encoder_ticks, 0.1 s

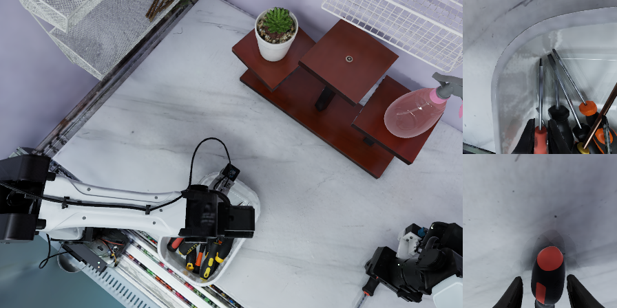R joints -4 105 65 -51 0 -3, 307 -317 25, -4 0 -100, 0 -100 0, 46. L joints -56 98 61 -57 -19 -56, 200 105 56, 23 22 -95, 1 -97 -22, 15. Camera 148 -5 759, 26 17 -95, 57 -82 0
2008,3248,2789,1467,2048,2009,46,1414,3157,2747,1404,1834,1414,15

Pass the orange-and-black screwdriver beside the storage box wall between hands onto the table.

2035,3106,2751,1475,2117,1940,46,1433,3182,2715,1481,1822,1437,14
